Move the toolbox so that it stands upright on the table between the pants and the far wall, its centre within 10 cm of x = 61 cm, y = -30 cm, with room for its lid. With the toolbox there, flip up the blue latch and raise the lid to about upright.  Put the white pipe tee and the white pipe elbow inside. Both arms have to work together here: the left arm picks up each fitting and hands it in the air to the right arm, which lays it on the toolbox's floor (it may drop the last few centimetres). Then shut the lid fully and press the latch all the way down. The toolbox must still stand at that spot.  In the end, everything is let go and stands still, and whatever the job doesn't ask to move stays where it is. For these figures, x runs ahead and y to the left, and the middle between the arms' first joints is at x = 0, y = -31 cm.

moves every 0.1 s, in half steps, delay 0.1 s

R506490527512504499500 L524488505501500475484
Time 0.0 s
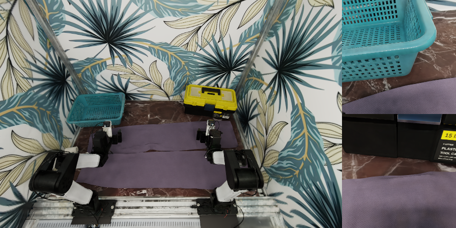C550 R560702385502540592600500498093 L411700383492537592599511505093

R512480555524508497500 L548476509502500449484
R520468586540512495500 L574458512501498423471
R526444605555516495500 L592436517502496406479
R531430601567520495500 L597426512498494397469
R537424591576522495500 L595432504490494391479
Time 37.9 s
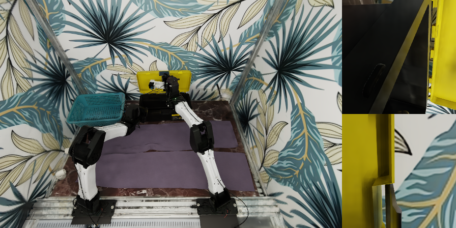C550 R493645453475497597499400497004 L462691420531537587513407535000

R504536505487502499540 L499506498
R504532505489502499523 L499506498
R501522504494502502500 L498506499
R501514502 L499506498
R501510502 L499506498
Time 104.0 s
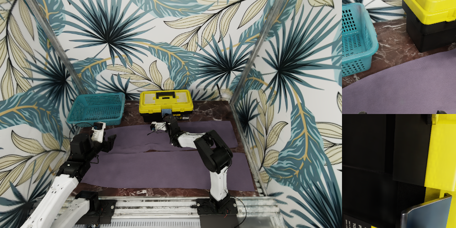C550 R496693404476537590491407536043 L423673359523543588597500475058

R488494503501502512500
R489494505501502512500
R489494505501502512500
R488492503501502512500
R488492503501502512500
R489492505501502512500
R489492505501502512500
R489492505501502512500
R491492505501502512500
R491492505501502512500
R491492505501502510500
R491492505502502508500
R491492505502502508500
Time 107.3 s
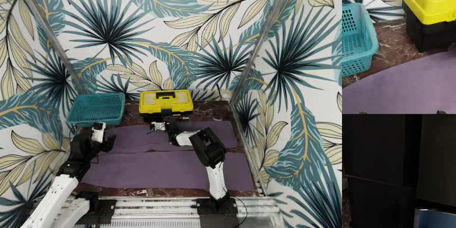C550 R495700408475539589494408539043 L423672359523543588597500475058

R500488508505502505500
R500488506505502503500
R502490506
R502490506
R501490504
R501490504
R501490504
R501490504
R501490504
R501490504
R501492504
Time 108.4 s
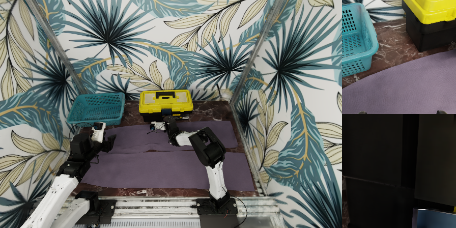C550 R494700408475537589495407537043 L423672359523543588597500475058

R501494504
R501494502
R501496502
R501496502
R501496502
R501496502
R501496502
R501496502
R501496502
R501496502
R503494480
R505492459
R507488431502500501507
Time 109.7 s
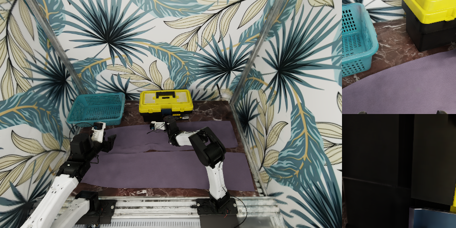C550 R495699408475536590496407536043 L423672359523543588597500475058

R510482412502500499507
R501464396507498502519
R498450390513498502516
R504452391513500502523
R508456398513502502515
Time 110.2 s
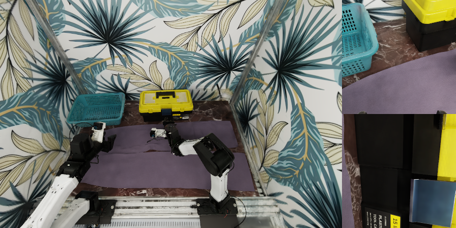C550 R496695392475532591496406532068 L423672359523543588597500475058

R510472433508502500507
R510488462
R510500483
R510510483
R507510481
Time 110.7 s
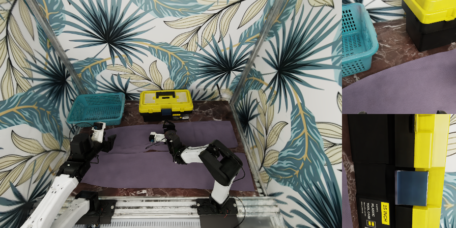C550 R496689384475526593498404526079 L423672359523543588597500475058

R505512482
R505512482
R505512482
R505512482
R505512482
R505512482
R505512480
R505512480
R503510482
R500506485
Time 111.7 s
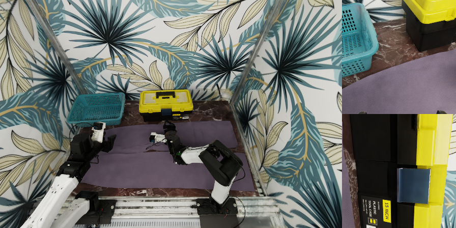C550 R497690383476527593498404527079 L423672359523543588597500475058

R500506485
R500504485
R500506485
R500506485
R500504485
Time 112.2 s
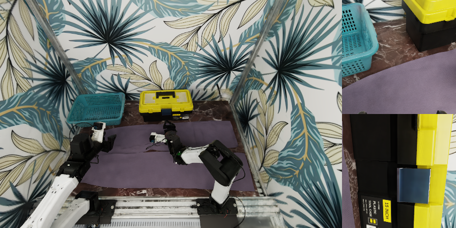C550 R497690383476527593498404527079 L423672359523543588597500475058

R500504485
R500506485
R500504485
R500506485
R500506485
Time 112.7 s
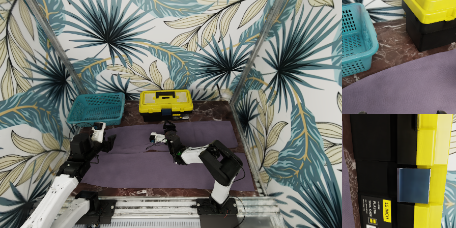C550 R497690383476527593498404527079 L423672359523543588597500475058

R500504485
R500506485
R500506485
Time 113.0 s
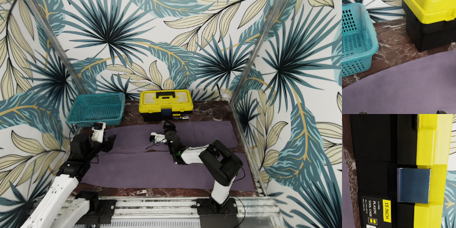C550 R497690383476527593498404527079 L423672359523543588597500475058

R500504485
R500506485
R500504485
R500504485
R500506485
R500506485
R500504485
done
